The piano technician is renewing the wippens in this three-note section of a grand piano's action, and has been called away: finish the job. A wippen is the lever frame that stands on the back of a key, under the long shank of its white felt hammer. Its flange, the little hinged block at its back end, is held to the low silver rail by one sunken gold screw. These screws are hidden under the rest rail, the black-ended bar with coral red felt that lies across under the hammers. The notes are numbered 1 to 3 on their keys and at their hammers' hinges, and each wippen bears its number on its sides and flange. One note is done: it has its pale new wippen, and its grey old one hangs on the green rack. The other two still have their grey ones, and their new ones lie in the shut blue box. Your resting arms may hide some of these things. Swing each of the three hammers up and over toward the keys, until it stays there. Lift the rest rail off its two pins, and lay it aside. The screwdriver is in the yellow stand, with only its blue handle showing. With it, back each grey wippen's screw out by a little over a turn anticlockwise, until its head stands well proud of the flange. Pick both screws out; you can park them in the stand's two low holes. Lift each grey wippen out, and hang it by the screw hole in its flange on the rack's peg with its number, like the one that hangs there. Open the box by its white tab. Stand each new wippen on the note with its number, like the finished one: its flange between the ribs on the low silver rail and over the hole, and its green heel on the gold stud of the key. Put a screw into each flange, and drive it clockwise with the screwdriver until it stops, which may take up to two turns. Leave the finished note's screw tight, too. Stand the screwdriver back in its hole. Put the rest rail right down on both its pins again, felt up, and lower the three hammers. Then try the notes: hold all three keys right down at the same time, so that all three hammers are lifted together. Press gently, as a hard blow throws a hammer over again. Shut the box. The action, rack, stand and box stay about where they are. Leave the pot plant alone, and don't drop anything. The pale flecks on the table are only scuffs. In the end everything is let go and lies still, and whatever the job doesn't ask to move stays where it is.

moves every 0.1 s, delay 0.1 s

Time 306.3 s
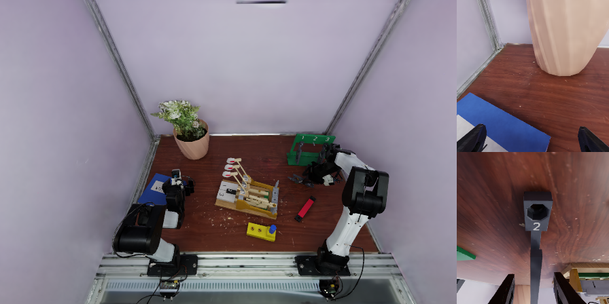C550 R597709377457589514473502404037 L437698373482528594598508516087

R497512500
R500510500
R501510500
R501510499
R500509499
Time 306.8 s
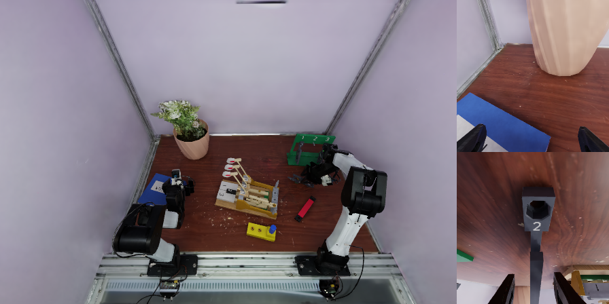C550 R596710378458589514472502404037 L437698373482528594598508516087

R500508499
R500504499
hold
hold
hold
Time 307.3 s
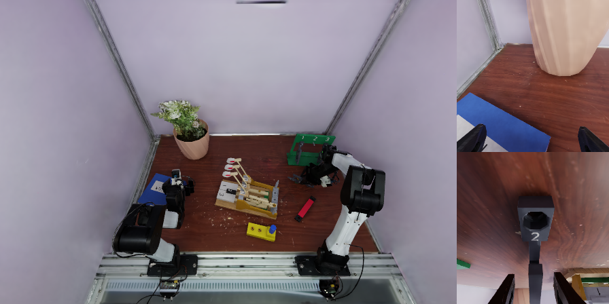C550 R596712377457589513472500404037 L437698373482528594598508516087

R500500500500500501463
R500500500500500501463
R500500500500500501485
R500500500500500500492
R500500500500500500492
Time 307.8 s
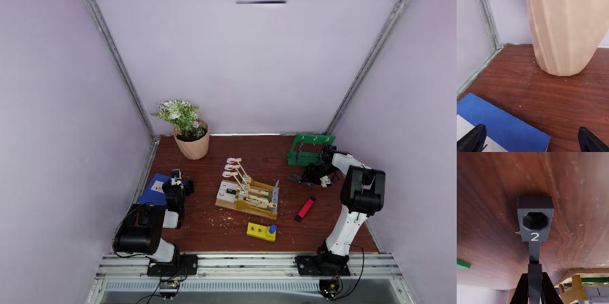C550 R596712377457589513472500404010 L437698373482528594598508516087

R500500500500500500492
R503488502505497497492
R506476504509494494492
R511471509521485486492
R516467513533476479492
R517466515541469472492
R518467519543465468492
R518469524543464465492
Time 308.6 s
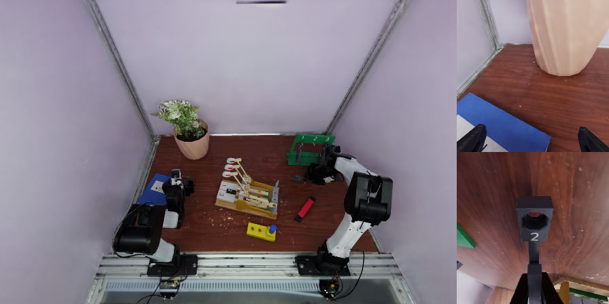C550 R599708376468591526493525403010 L437698373482528594598508516087

R517469529543464462492
R517466532543464459491
R518462536543465457491
R518457540543467454491
R518454542543469451491
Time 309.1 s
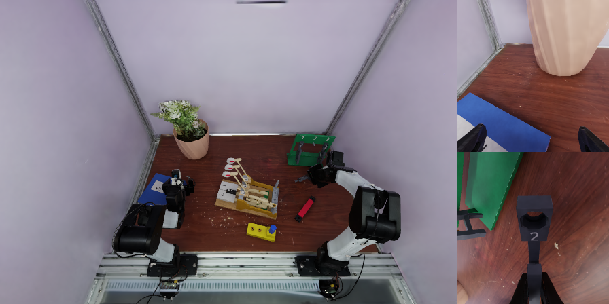C550 R603705380485584552546552428010 L437698373482528594598508516087

R517453542542472450491
R517451543541474450491
R517448544539478451491
R516446545538481452491
R512461540530482455491
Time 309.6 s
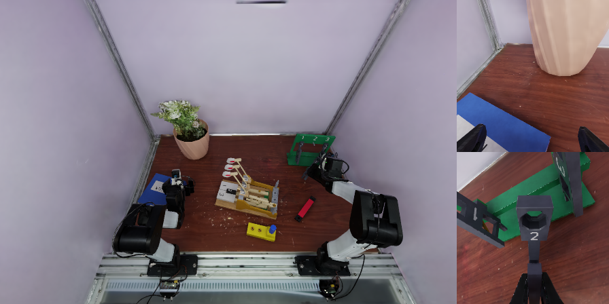C550 R608701389501565576588536469010 L437698373482528594598508516087

R509479533522483458491
R506483523515488469491
R504478517513493479491
R502471514513496487491
R501471513512498492491
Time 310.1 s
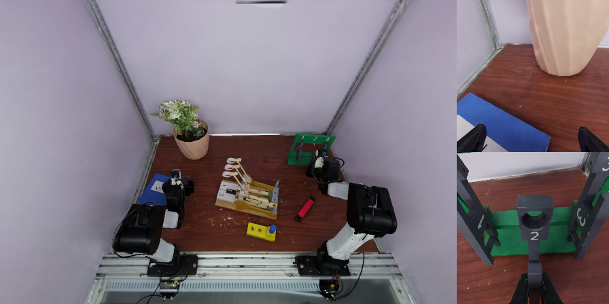C550 R611701395507553585599506488010 L437698373482528594598508516087

R500475510510499494491
R500477509509499496491
R500479508509499497491
R501482507507500498491
R501486505505500499491
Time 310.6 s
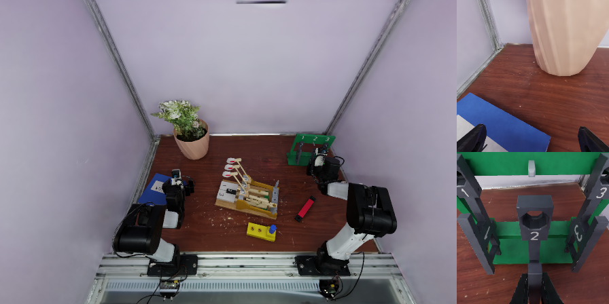C550 R611698397508547588599502490010 L437698373482528594598508516087

R500490502503500499492
R500493501
R500494501
R500495501
R500497500
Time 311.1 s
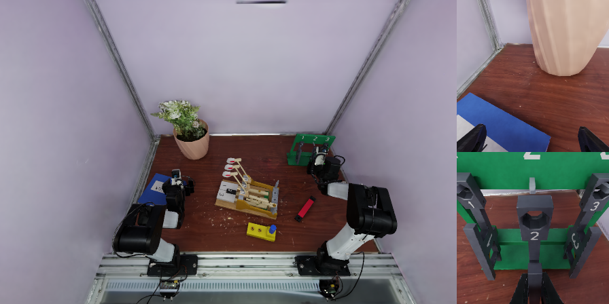C550 R611696398509544589600501490010 L437698373482528594598508516087

hold
hold
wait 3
R500501503
R500501505
R500501507
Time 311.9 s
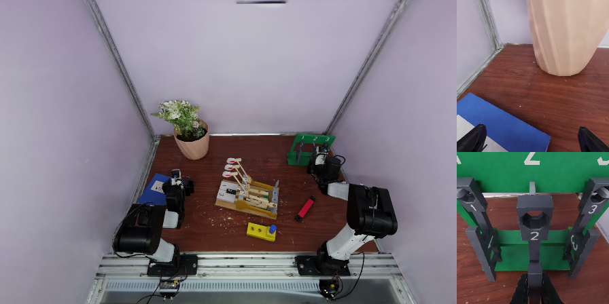C550 R611695398509543590600501490010 L437698373482528594598508516087

R501504509
R501508509
R501512508
R500515506497500501491
R500515503496500501491
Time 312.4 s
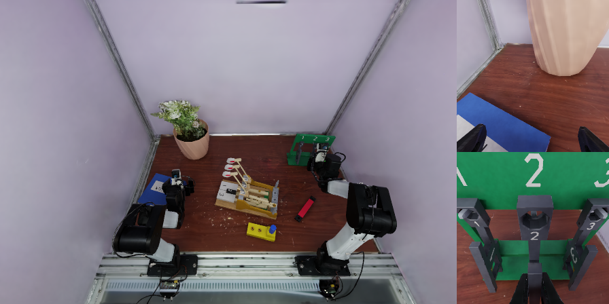C550 R611692401509541591600500490010 L437698373482528594598508516087

R500514502497500501491
R500512502497500501491
R501513502497501501491
R500513502497500501491
R500511501
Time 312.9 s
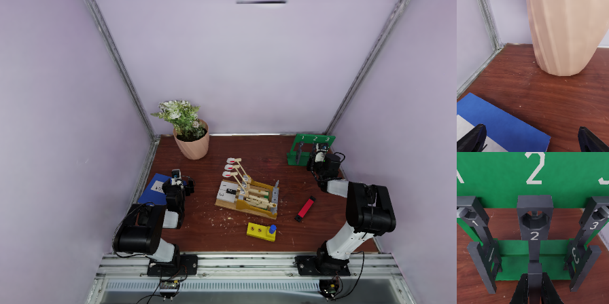C550 R611693402509542590600500490010 L437698373482528594598508516087

R500507500
hold
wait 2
R500501502
R501502503
R501502504
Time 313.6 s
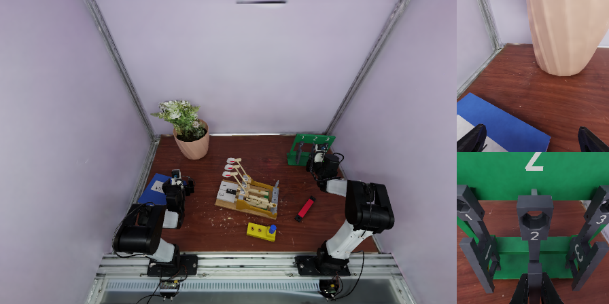C550 R611695402509543590600500490010 L437698373482528594598508516087

R500503504
R500502503
R500501501
hold
hold
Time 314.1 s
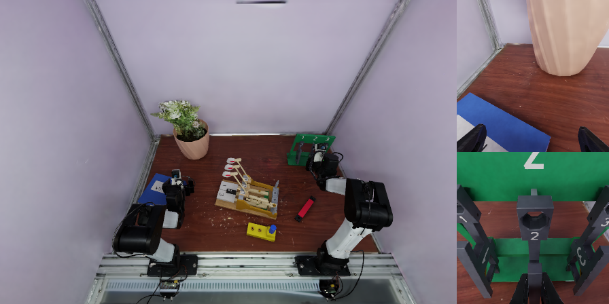C550 R612696404508544590600500490010 L437698373482528594598508516087

hold
R500500501
R500500502
R500501503
R500501504
R500501503
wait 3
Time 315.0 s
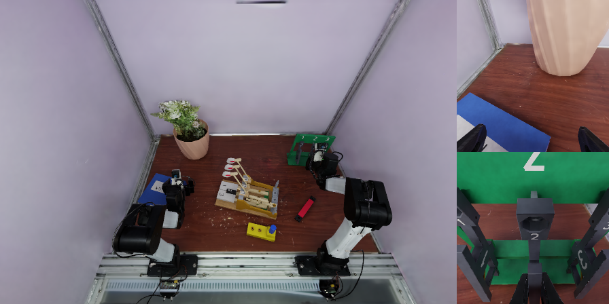C550 R612696405508543590600500490010 L437698373482528594598508516087

hold
R500501504
R501502508
R501503510
R501503511
R500503506
R500502503
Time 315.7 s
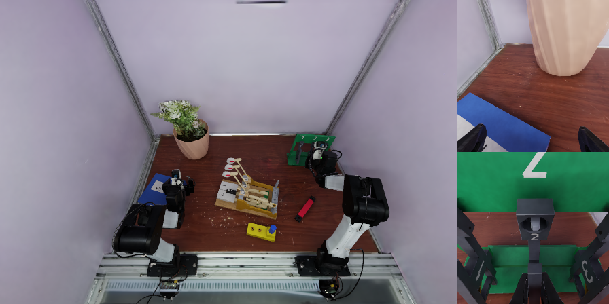C550 R612697408508543590600500491010 L437698373482528594598508516087

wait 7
R499502499
R500502499
R500502499
hold
R500501499499500500519 L495513487487503509500
R500502499499500500519 L489527475474506517500
R497501481496500501516 L484523468469509525500
R494499464494499502500 L482519466468512528500
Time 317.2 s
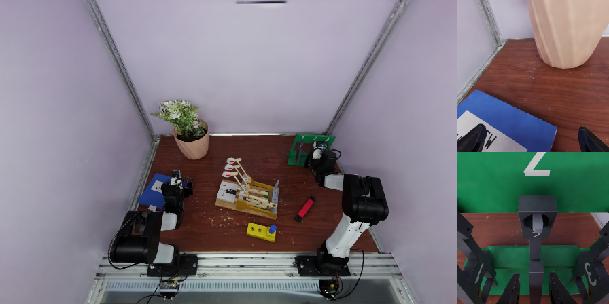C550 R612697408508544589600501491027 L434699370480535592597518514087

R480495450489491501500 L484516467468515529500
R467487447486484499500 L484512468469518528500
R457481454485477497500 L486511467469521527500
R451487456483472495500 L487510466468523526500
R448493455481468494500 L487508463468527525490
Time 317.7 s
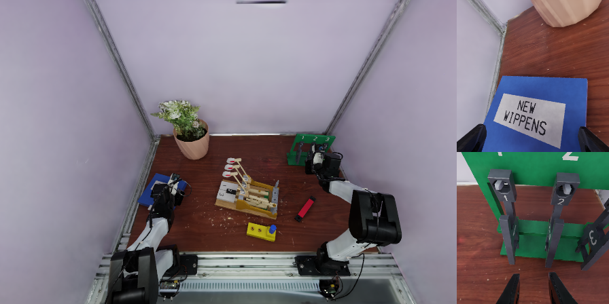C550 R603693394497555583600500503027 L425698360476554581586551491087

R449489455482467494500 L486505460467531525490
R447483454484465494500 L485502458468535523479
R446479452485464494500 L487500458468538521484
R444477449485462495506 L477492462471540524491
R443477446485460496506 L467486466474541528500
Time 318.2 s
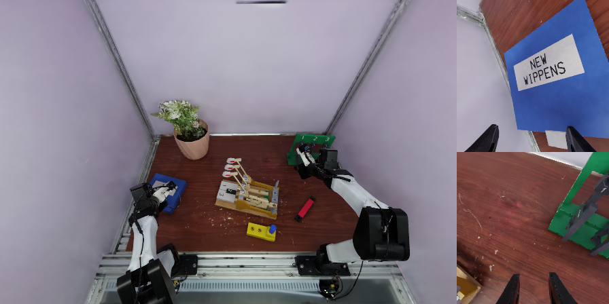C550 R583686381472571565591497542028 L413695347477573565558564450063

R441475443485458497505 L479491476482533520500
R439473442486457498500 L498499487488525511500
R440472453491458498500 L514505495493518503500
R443474464496461498500 L513503498496511499500
R464487474496473499500 L510502499498507498500
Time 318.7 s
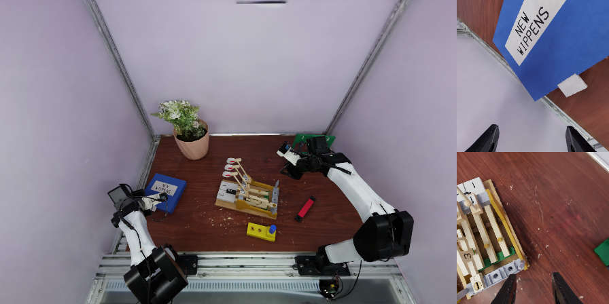C550 R559672368450578538559499581034 L403692339476579557527562426062

R483496480497484500500 L509501500499505497500
R498502485496492500500 L507500500500503497500
R501502489497495501500 L504499501
R501501492498497501500 L502498501
R500499494499497502500
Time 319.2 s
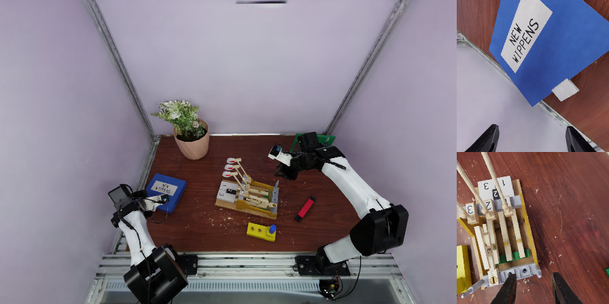C550 R552670364446580527544500590034 L406692339481580557524560424062

R500499495
R500499497
R501499498
hold
hold
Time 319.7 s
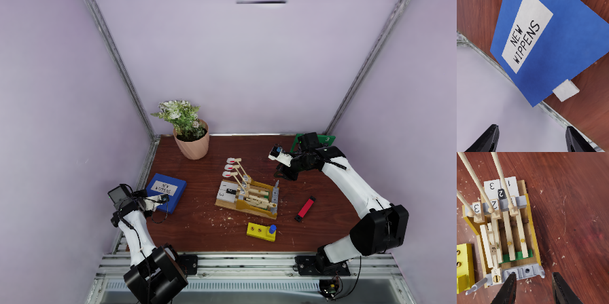C550 R551670363444579524542502591034 L406692339482580557524560424062

hold
hold
L494510502502501502500
L488519504505502503500
L487531502504503503500
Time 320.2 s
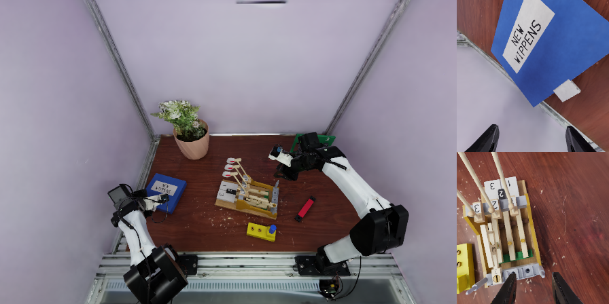C550 R551670363444579524542502591034 L406692340481579558524561425062

L488537498501503503500
L493531501501503504500
L496525504502503504500
L500526501501502502500
L504529499499502500500
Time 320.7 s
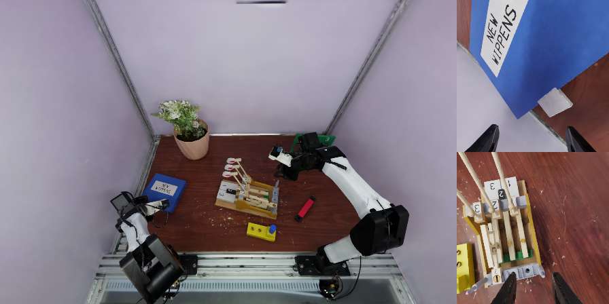C550 R551669363444579525542502591034 L403705339482579558524561424062

L504522498
L503513498
L500505500
L501504499
L502505498
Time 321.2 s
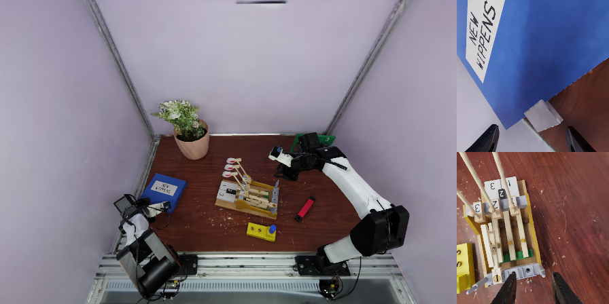C550 R552670362444579524542502591034 L403710339483580558524560424062

L503506497
L503505497
L502504498
hold
hold
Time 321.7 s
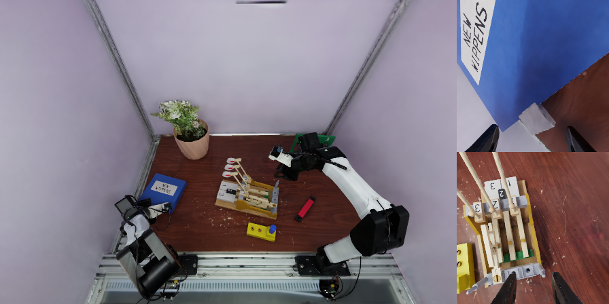C550 R552670362444579524542502591034 L404712339483580557523560423062

hold
hold
L499501505500499501500
L499502511500498502500
L501503513
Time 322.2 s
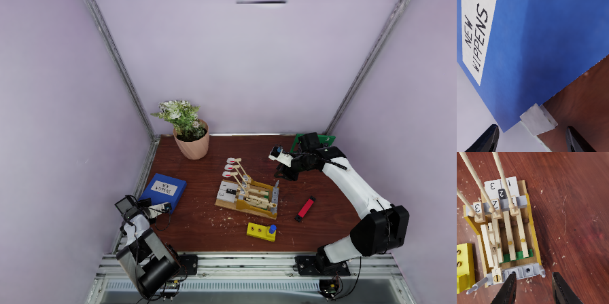C550 R552670362444579524542502591034 L404711340483580558521561423062

L501504511499496500500
L500501507498495499500
L501500505497496498500
L500493503497496498500
L499487501496497498500
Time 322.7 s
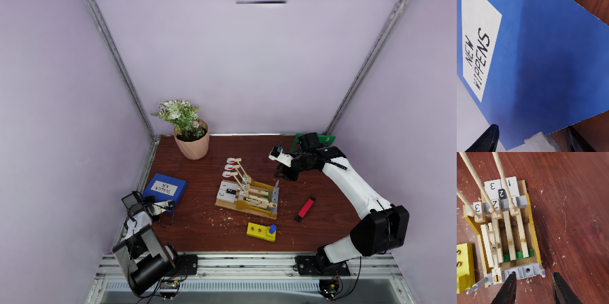C550 R552670362444579524542502591034 L408713343486580558521559422062

L497482501496497499500
L498480500497498499500
L499477500497498500500
L500473502497499500500
L500469505497500500500
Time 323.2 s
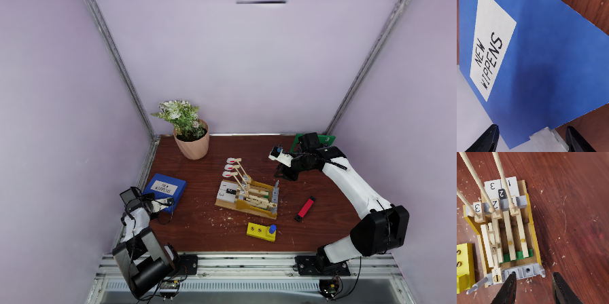C550 R552670362444579524542502591034 L408708344488583555522556420062

L501468506498501500500
L502465510498502500500
L504462513499503500500
L505457520499505501492
L506457524498506501492
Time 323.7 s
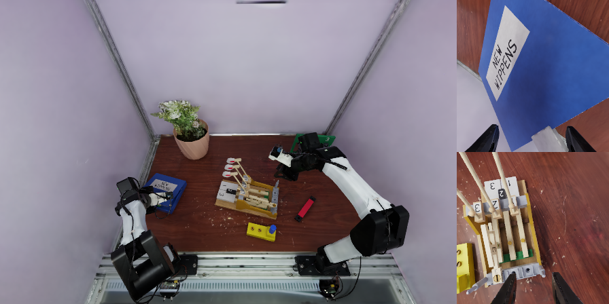C550 R552670362444579524542502591034 L410697347491585552519553417061

L507459529498508500487
L507461531497508500491
L509466532496509500488
L511468534497510501492
L512473537497511501489
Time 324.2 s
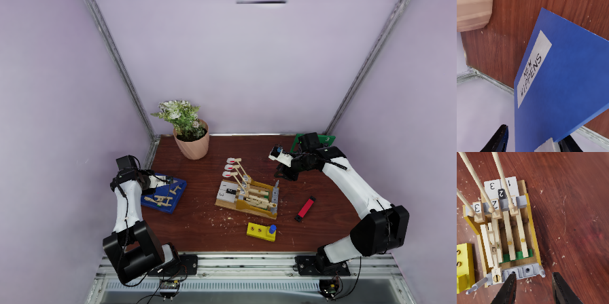C550 R552670362444579525542502591034 L413681360497585552508552415042

L513478539496511501493
L513484541496511501500
L512488541496510501500
L511493539496508502506
L511496537497506502506
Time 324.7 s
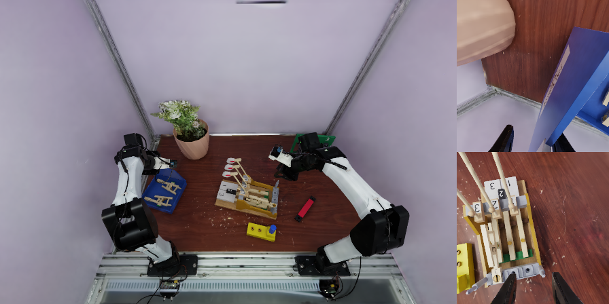C550 R552670362444579525542502591034 L418674379505586551494551414035

L509500530497503502508
L506502524497501502505
L504503521497499502507
L503504521497498501505
L501503514497497501500
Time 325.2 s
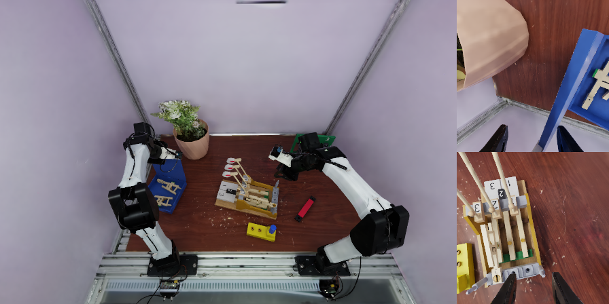C550 R552670362444579525542502591034 L423674391508587549487550414046

L499502506497497501500
L497501500498496501500
L496499499498496501500
L496499499498496501500
L496499499498497501500
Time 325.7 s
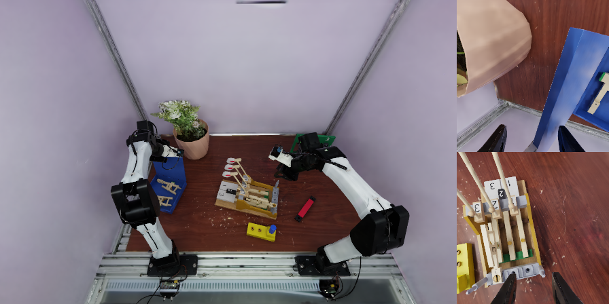C550 R552670362444579525542502591034 L424675394508587549487549414047

L497499500499497501500
hold
L499502500
L500502500
hold
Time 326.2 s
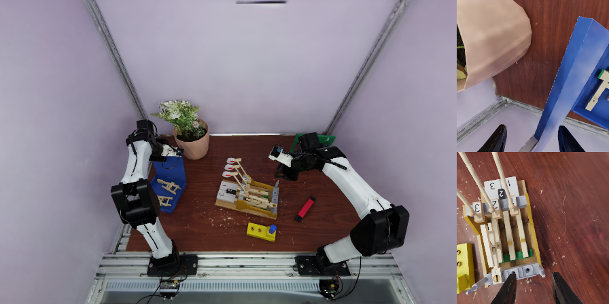C550 R552670362444579525542502591034 L423674394506588548490548413047

hold
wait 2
L500491489498500500500
L500483478495500499500
L497474470494496497500
L495468465494492496500
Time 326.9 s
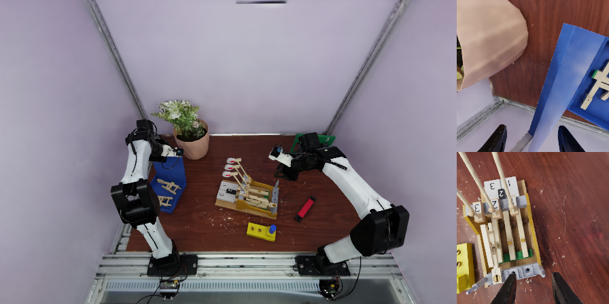C550 R552670362444579525542502591034 L423673392506589545490545412047

L489473457492478491500
L485478449490464486500
L482489446489455483500
L481499448489450482500
L482515448489448482487
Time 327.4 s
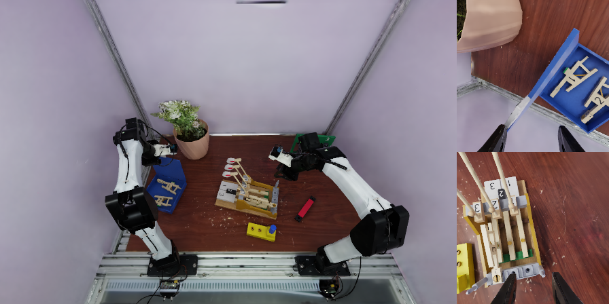C550 R552670362444579525542502591034 L419666379505592538524536410047

L482525449488447482487
L482534452489448483479
L481536457491448485487
L484543456490451486493
L487546456490453488500
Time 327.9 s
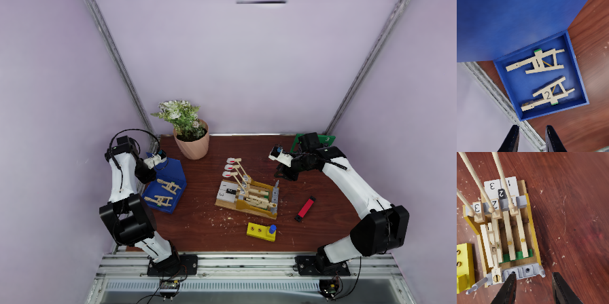C550 R552670362444579525542502591034 L412679360506597522579509440023

L491530471494467492500
L495512486499481497500
L496497499503491501500
L497495499503495501500
L498496497502497501500
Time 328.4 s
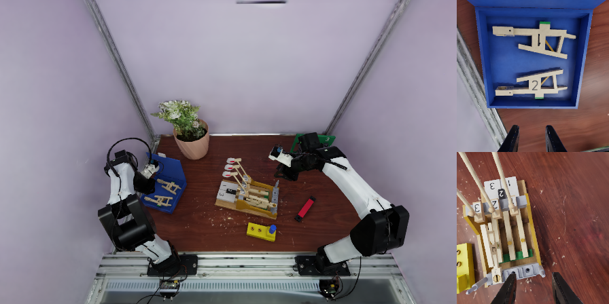C550 R552670362444579525542502591034 L410689352508598516595498468023

L499496496
L499497496
L499499496
L499501497
L500502499
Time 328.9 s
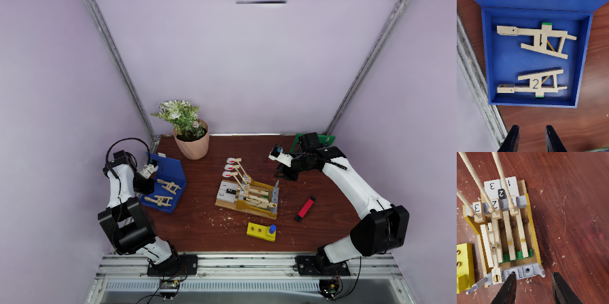C550 R552670362444579525542502591034 L409688351506598518596499471023

hold
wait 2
L507508508499485498500
L514515515498468496500
L521521519497456493500
L523522520497450492500
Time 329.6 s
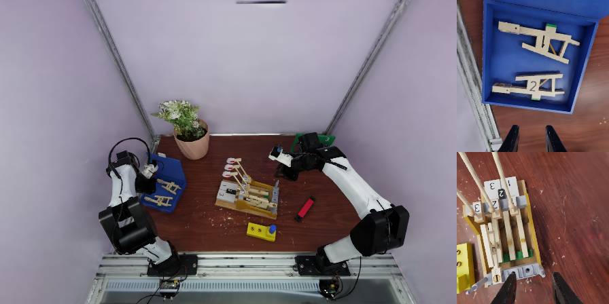C550 R552670362444579525542502591034 L412690352506598517599497486023

L521524519496446491500
L521526519495443491500
L521526519495443491500
L521525519495443492500
L523526516494441492500
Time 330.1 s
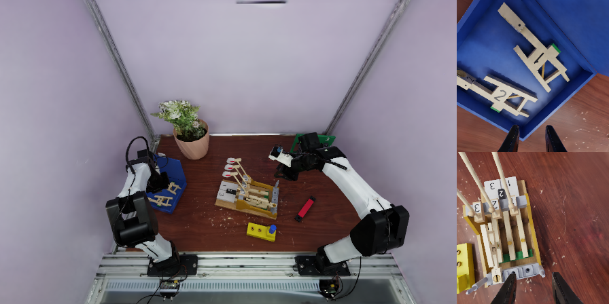C550 R552670362444579525542502591034 L422699358506599515588488545023

L525527513493440492500
L517521508494455494500
L507514504496471497500
L500507503498484500500
L499506501498491501500
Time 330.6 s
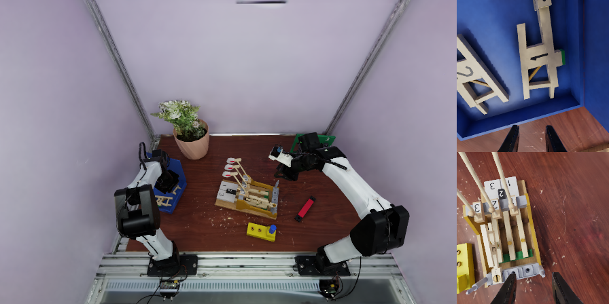C550 R552670362444579525542502591034 L430705362507599513552485584023

L499506500498495501500
L498506498497497501500
L499506498497499501500
L499505498
L500502499
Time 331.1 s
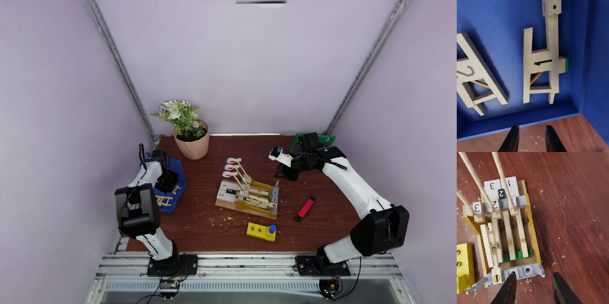C550 R552670362444579525542502591034 L429706363505599513546486588023

hold
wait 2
L500504501501501500500
L498509502502501500500
L498514501
L497516501502500500500
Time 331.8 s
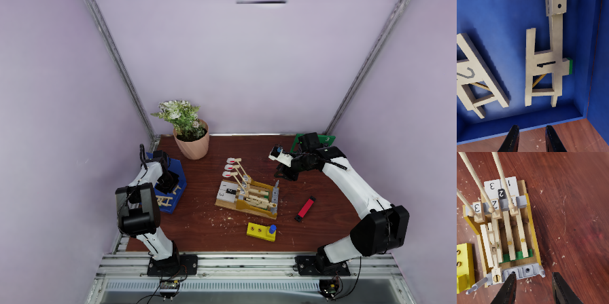C550 R552670362444579525542502591034 L429708362505599512546487588023

L498518504503501501500
L499520507504501501500
L501522505502501500500
L501523503500501500500
L501515503
